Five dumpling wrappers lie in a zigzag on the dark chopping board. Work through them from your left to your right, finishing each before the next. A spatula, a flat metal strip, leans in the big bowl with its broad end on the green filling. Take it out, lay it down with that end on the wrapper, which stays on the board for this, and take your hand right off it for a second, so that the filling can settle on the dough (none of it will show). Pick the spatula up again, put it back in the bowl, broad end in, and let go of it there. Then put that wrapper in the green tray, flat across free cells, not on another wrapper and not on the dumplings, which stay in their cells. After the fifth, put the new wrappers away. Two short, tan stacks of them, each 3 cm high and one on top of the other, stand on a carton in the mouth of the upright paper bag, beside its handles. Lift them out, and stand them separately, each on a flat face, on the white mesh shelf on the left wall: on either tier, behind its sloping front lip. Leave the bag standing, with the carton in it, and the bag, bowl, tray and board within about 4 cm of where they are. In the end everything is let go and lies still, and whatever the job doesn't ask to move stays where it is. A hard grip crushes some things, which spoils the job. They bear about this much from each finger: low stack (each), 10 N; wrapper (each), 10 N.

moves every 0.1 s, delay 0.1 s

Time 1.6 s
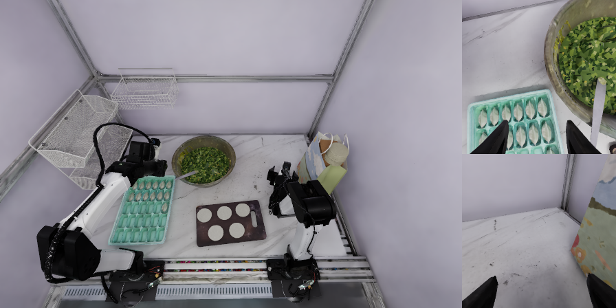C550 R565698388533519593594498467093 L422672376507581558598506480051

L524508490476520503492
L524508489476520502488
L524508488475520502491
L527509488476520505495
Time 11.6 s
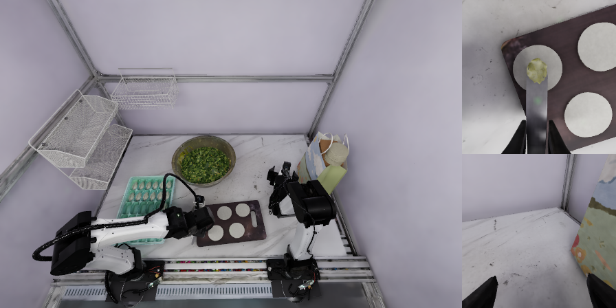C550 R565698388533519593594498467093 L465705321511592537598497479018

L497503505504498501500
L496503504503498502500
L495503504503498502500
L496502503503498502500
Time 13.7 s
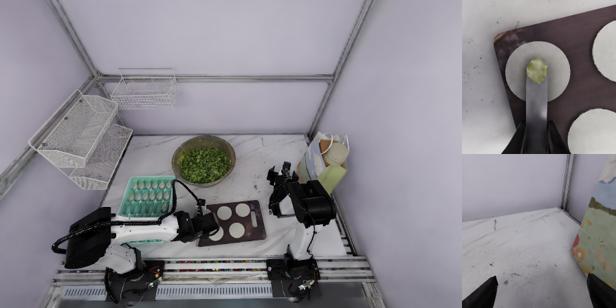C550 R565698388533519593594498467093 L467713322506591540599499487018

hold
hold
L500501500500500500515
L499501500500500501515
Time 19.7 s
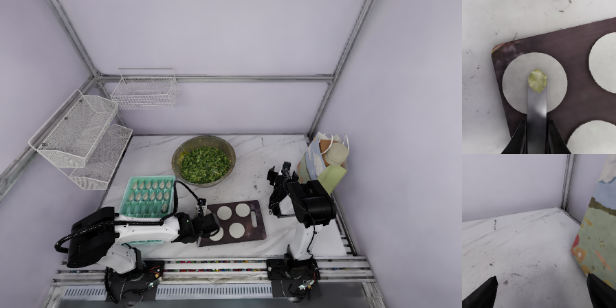C550 R565698388533519593594498467093 L468713325507589546599499487019

L498483496
L499476496
L501473498
L504472501
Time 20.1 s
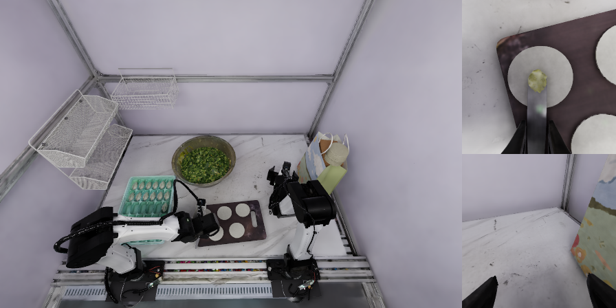C550 R565698388533519593594498467093 L465712323503591542599503486019

L506475503502500496500
L507479504503500496500
L507481504503500496500
L508482505503500495500
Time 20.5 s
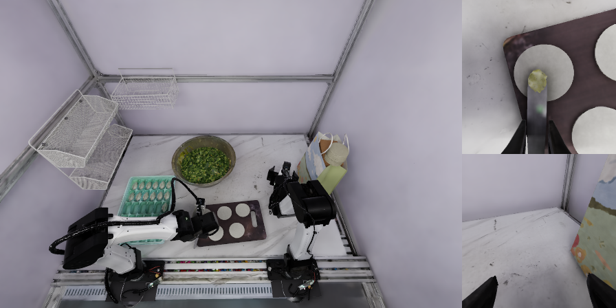C550 R565698388533519593594498467093 L465711322503591541599503486019

L509481505503500495500
L509481505504500495500
L509484505503500495500
L505490503503500497500
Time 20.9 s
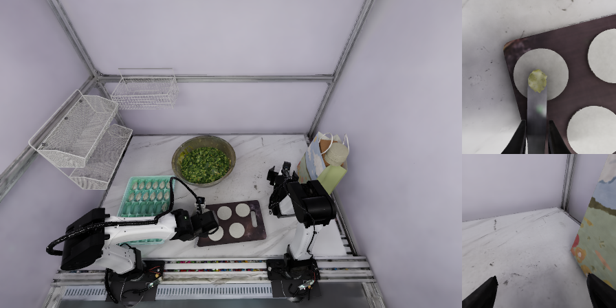C550 R565698388533519593594498467093 L467707323506590542599499486019

L501496502
hold
hold
L499490504500501501500
L498481507498503501500
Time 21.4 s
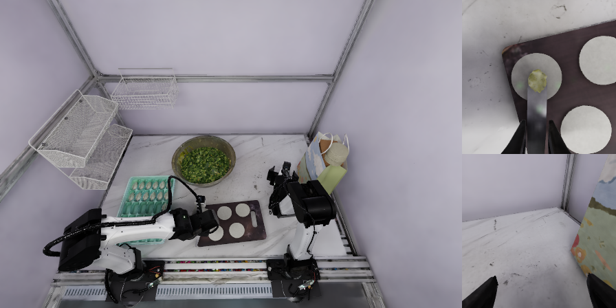C550 R565698388533519593594498467093 L467706323507590542599499486019

L497465512496505501500
L495456514493508502500
L491452518489512503500
L487453521486515505500
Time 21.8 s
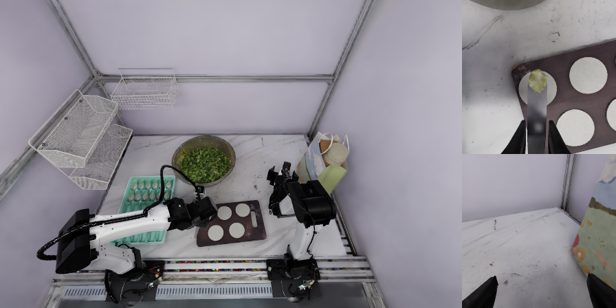C550 R565698388533519593594498467093 L467691331509591541599497484019

L483466522485517506500
L484479521485519507500
L487493518484519508500
L489500522485519507500
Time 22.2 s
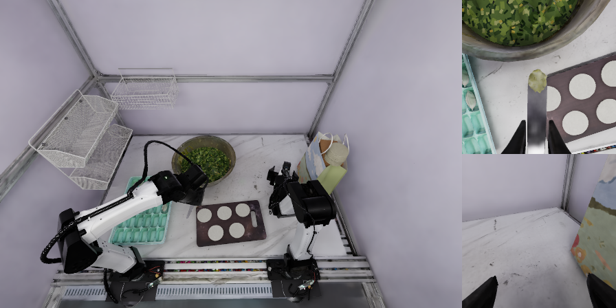C550 R565698388533519593594498467093 L461678343509594533597499474019

L491500527487518505500
L491501529489517503500
L492504531490517502500
L492507532490517502500
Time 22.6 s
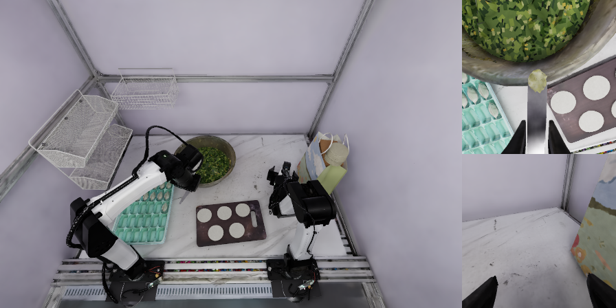C550 R565698388533519593594498467093 L457675355508597524593502463019

L493508533490516501500
L493513534490517501500
L493516534489517501500
L493519532489517501500
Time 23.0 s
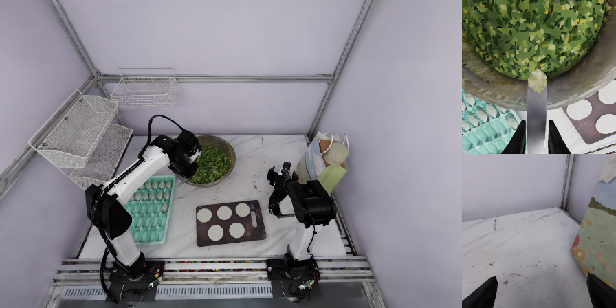C550 R565698388533519593594498467093 L452676368507598517588502452019

L495525526487516503500
L497528518486514504500
L498529511486511504500
L499524504488508502500
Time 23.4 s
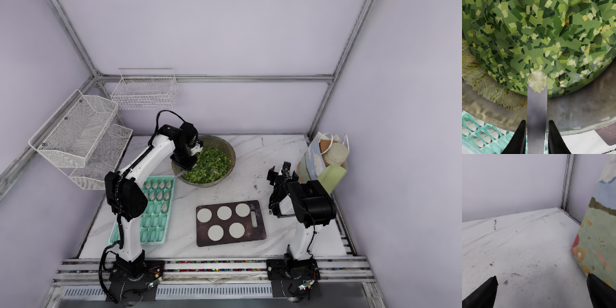C550 R565698388533519593594498467093 L450682379502600508581503442019

L498522500489506502500
L499519498490504501500
L501520499491503501500
L501521498491502501500
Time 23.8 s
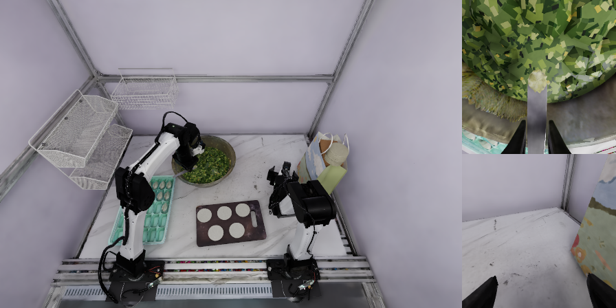C550 R565698388533519593594498467093 L449686380499600502578502438019

L501520498492502501500
L501518498493502501500
L501517498493501501500
L501518498493501501500
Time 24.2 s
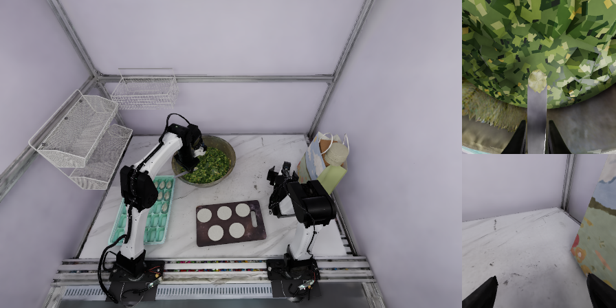C550 R565698388533519593594498467093 L449689380497600498577501436019

L501516497494501501500
L500514496495501500500
L500511496495500500500
L500511496496500500500
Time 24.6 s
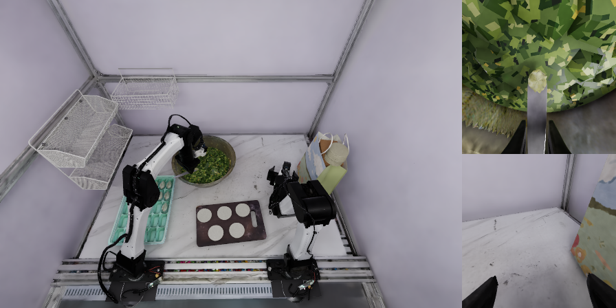C550 R565698388533519593594498467093 L449691381497600497577500436019

L500511496496500500528
L500511496496500500528
L500511497496500500517
L501509498496500500500
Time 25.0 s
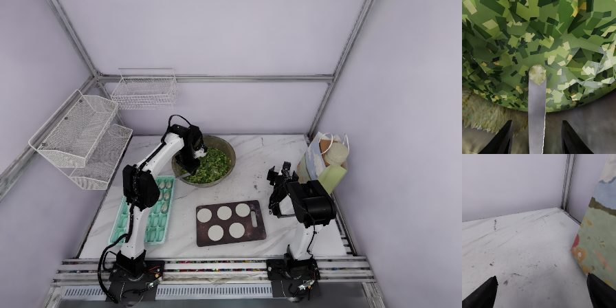C550 R565698388533519593594498467093 L449692380496600496576500436045

L501508498497500499500
L501504498
hold
L501497500
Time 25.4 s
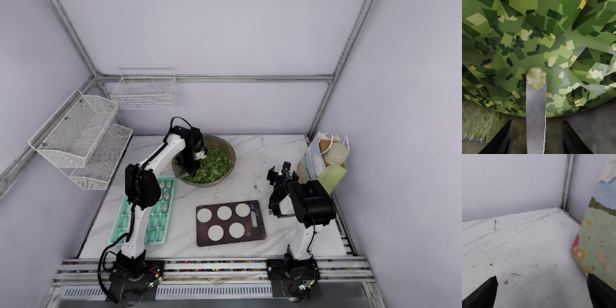C550 R565698388533519593594498467093 L449694380495600493576499436045

L501496500
L501496501
L501497501
L500497501
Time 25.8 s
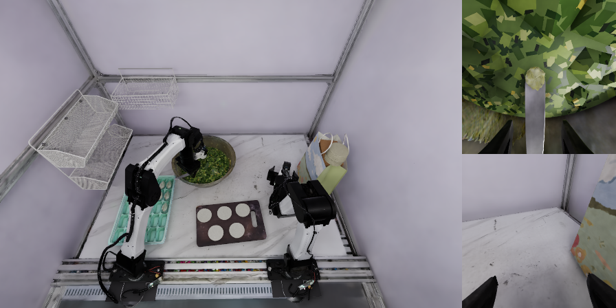C550 R565698388533519593594498467093 L449694380496600492576498436045

L500497501
L500497501
L500497501
L500497501
L501497501
L500497501
L500497501
L501487501503500499500
L501477501504501497500
L506465490507501494500
L510457477509502492500
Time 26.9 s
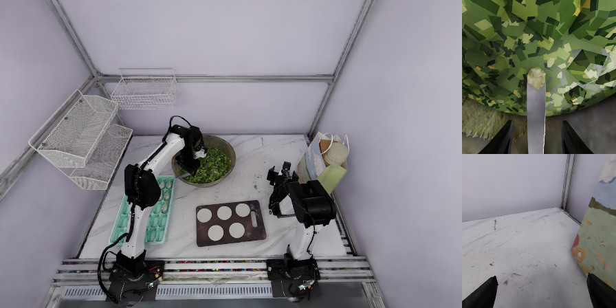C550 R565698388533519593594498467093 L450691381498600496576498435045

L514460464508503494510
L520469461506503495510
L525483463502503497505
L525498463499502500513
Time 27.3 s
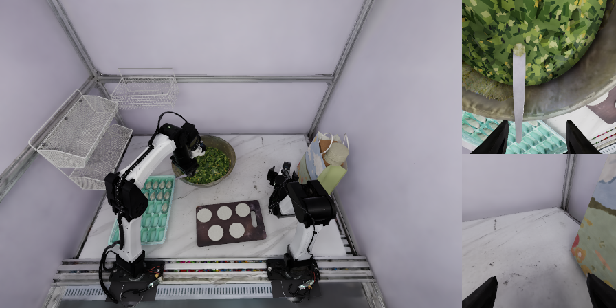C550 R565698388533519593594498467093 L453677368504600503573499432055

L522505461497501501513
L520506459497501502507
L519510461498500502512
L518516464499500502512
